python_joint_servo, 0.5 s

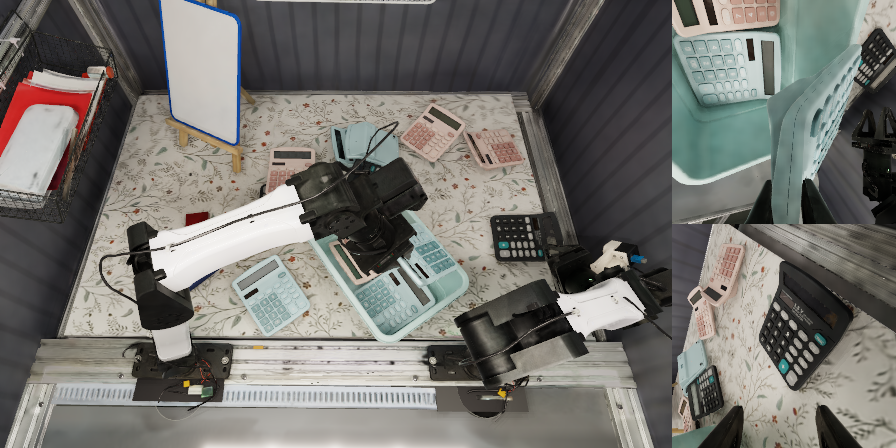R joints -72 64 37 -47 -48 -3, 187 -454 116, 76 7 -64, -55 -47 -70, 47. L joints -69 107 113 -69 9 -101, 138 -122 238, 0 -49 -87, 51 -75 42, 16. Camera -126 -18 870, 46 1 -89, 1 -100 0
right.servo_j([-1.255, 1.118, 0.650, -0.814, -0.836, -0.054])
right.gripper.move(0.047)
left.servo_j([-1.203, 1.871, 1.973, -1.197, 0.156, -1.769])
left.gripper.move(0.016)

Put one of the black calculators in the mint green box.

right.servo_j([-1.264, 1.224, 0.511, -0.344, -0.782, -0.244])
right.gripper.move(0.048)
left.gripper.move(0.000)
